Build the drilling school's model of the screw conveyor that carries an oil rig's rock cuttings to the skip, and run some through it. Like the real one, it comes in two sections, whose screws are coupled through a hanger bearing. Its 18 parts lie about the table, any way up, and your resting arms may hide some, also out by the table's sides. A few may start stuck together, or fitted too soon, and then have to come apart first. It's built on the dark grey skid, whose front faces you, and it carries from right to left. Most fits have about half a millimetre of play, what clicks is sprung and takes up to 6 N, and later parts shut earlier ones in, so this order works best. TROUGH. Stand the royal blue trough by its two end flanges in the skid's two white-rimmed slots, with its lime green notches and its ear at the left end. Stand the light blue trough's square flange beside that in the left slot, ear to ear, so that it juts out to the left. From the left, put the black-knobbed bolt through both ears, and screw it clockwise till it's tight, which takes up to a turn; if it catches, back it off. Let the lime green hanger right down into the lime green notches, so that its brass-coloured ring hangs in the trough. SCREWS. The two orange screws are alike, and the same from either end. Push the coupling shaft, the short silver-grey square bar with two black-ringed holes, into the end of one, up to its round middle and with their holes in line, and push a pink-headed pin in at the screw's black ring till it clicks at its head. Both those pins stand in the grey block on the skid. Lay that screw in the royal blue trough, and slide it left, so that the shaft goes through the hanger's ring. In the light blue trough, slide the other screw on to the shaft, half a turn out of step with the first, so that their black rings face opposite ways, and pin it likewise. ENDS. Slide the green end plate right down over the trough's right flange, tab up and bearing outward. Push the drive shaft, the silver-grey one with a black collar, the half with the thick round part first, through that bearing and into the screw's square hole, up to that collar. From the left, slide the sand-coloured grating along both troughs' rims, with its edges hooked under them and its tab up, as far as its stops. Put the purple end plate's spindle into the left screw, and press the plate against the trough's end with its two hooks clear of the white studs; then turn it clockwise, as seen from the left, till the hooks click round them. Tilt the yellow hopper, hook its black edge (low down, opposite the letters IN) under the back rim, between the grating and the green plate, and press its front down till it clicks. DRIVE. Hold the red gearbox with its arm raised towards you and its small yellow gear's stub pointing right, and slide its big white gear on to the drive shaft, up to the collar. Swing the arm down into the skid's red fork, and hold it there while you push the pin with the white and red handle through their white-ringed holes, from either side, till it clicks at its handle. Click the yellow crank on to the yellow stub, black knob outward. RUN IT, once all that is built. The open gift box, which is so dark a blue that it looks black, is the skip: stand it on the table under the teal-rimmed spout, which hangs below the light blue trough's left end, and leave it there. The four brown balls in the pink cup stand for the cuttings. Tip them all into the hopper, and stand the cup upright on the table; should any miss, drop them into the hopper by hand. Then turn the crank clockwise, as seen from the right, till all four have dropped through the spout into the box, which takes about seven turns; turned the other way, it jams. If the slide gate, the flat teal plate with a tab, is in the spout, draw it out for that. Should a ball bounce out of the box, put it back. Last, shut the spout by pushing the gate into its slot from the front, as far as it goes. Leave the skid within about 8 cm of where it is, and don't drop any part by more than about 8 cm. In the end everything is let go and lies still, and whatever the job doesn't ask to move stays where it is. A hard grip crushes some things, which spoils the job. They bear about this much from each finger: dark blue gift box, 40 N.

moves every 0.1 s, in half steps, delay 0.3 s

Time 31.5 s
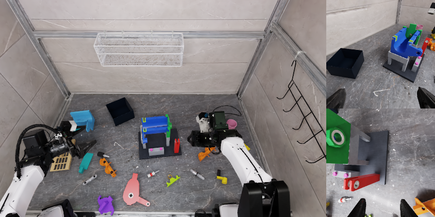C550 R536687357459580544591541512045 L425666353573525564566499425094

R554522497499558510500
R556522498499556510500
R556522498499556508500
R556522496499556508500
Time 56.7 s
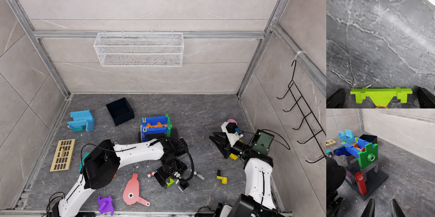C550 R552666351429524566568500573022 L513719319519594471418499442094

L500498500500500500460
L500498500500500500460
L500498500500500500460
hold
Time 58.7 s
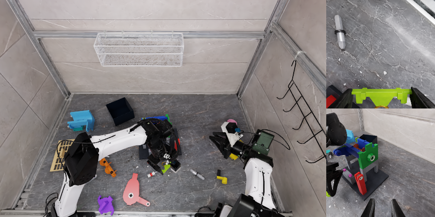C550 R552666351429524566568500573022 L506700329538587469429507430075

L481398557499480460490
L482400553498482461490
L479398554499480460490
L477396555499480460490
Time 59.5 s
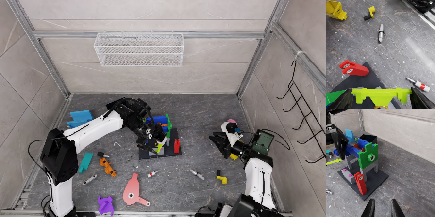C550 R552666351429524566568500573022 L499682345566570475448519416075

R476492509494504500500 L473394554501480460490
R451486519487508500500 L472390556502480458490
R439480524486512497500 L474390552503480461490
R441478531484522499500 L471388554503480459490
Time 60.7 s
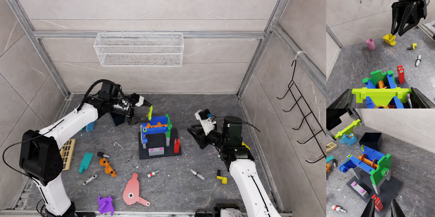C550 R527660357434538564572511568022 L488654371595530497491520402075

R473484537485530499500 L479436525516488478490
R474484538484532499500 L480444523517490481490
R466486537482532498500 L480454523517488481490
R445476543480532497500 L476462526517488481490
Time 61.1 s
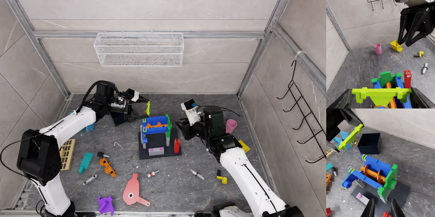C550 R515656363440546566578516560022 L486652377598520503499517402075

R457480532485526499500 L479464525517488482490
R465484535484528499500 L479464525518488485490
R462486536482530498500 L481472525516488484490
R448478541480530497500 L480484527513488486490
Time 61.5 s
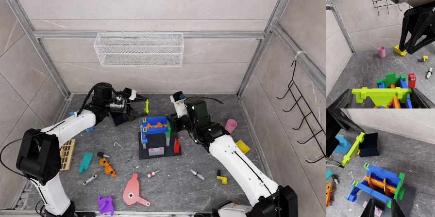C550 R507654367446552566583520552022 L485652379599515506504516401075

R456484529485524499500 L480486527513488487490
R468490525484526497500 L482488528512490489490
R477494524484526497500 L483488526512490489490
R471490528486524497500 L483488524511490491490
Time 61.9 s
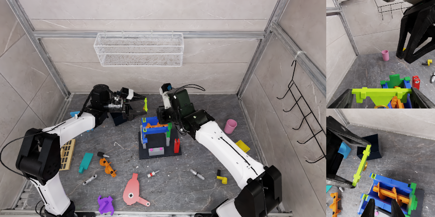C550 R497650372452559565587523543022 L483651380599509509508517402075

R474494521488518498500 L485490520511490493490
R484500516489518496500 L485490520511490493490
R490500516491516497500 L485490520511490493490
R491500514492514497500 L484492522511490493490
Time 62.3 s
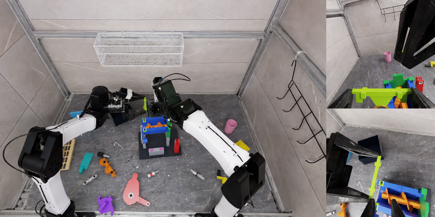C550 R489647376458564564590525534022 L482652382599505511510517402075

R494500513494512498500 L484492522511490493490
R494502513497512497500 L485490520510490495490
R493500514497510497500 L485488518510490495490
R491500514497510497500 L486486516510490497490
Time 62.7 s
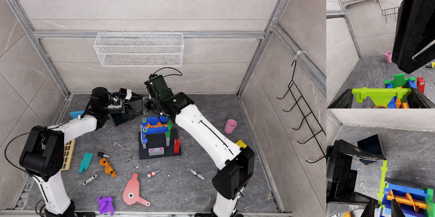C550 R484646377461568563592526528022 L482653383599504512511517402075

R493498514496510499500 L486486516510490497490
R498502512499508497500 L486488516510490497490
R503504510501508498500 L486488516510490497490
R506504508501506498500 L489488515510492497490
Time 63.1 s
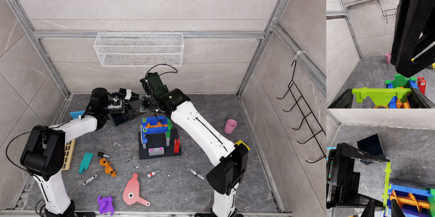C550 R482645378463570562593527526022 L482653384599502512512517402075

R505502510503506499500 L492490510507494498490
R503502510503506499500 L498494506504496499490
R502500511504506499500 L501498503
R502500511 L500498500
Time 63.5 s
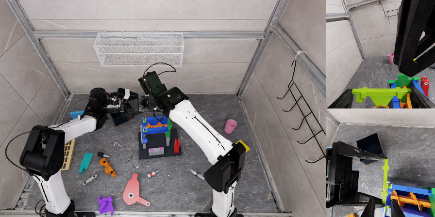C550 R481645378464571561593527524022 L480652385599501514514520403075

R499500508
R497500508
R498500506
R497500503
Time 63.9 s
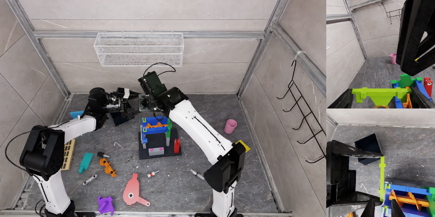C550 R482645379466571562594526522022 L480652386599500516516521403075

hold
R498504499
R501506498
R501506498
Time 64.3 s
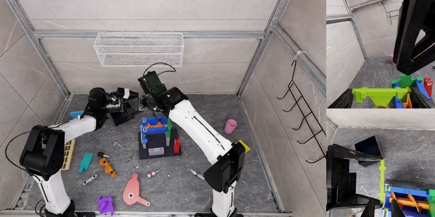C550 R482645380466570563594526522022 L480652386599500516516521403075

R501506498
hold
hold
hold
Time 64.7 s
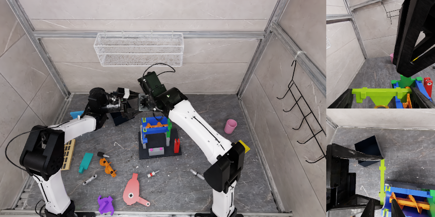C550 R482645380466570563594526522022 L480652386599500516516521403075

hold
R496510511
R495518521499502502500
R492526529
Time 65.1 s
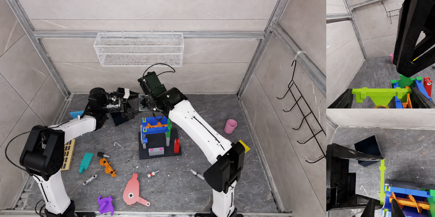C550 R482645380466570563594526522022 L480652386599501516516520403075

R493524525
R493520521
R495512520
R495510520
R495512521
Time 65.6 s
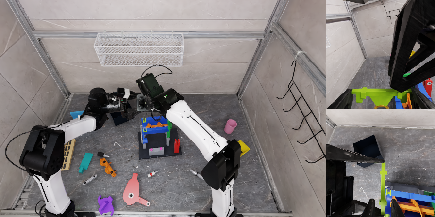C550 R480649382467571563594525521022 L480652386599501516516520403075

R497516522
R497514520
R498508518
R500502513
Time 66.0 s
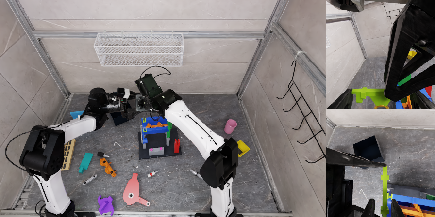C550 R479651384466570563594526522022 L480652386599501516516520403075

R502500511
R503498510
R504498508
R504498508
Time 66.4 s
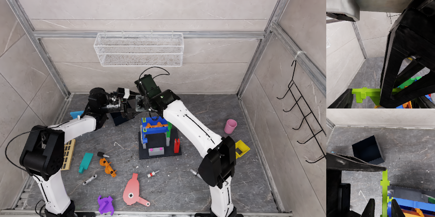C550 R478653385467570563594526521022 L480652386599501516516520403075

R504498508
R502498505
R499496502
R497496501
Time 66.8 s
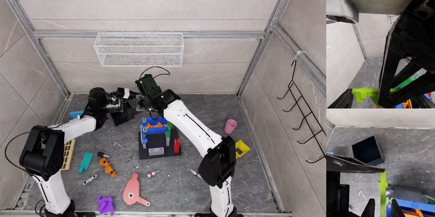C550 R478653386466570563594526521022 L480652386599501516516521403075

R498494499
R498494499
R500496500
R500496500
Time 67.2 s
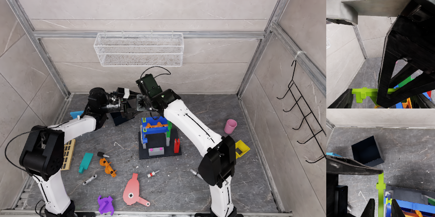C550 R479653386466570563594527521022 L480652386599501516516521403075

R500496500
R500496500
hold
R500496500500500500478
R500498500500500500478
R502500501500500500492
R502500501500500500492
R502500501500500500492
hold
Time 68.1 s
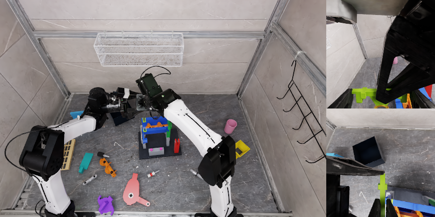C550 R478653386466570563594527521009 L480652386599501516516521403075

hold
hold
hold
L499502502500500500514
L499502502500500500514
L499502502500500500513
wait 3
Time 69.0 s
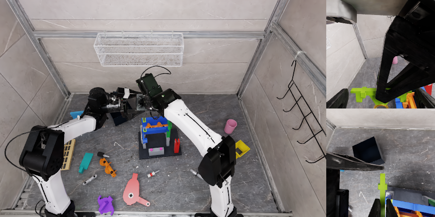C550 R478653387466570563594527521009 L480652386599501516516521403087

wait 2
L472502497
L442502491
L444500489
L434490484
L434480475507504498500
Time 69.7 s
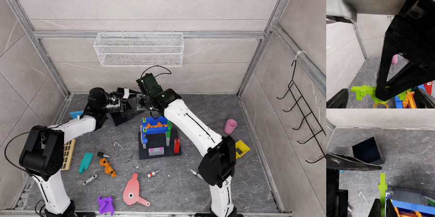C550 R479653387466570563594527521009 L478653386599501517516520403088

R497516484494502492492 L430492457502498501500
R495532471489504483492 L424502449495488502500
R498544463483506475492 L435508442492482506500
R499552460480508472492 L440512441489478507500
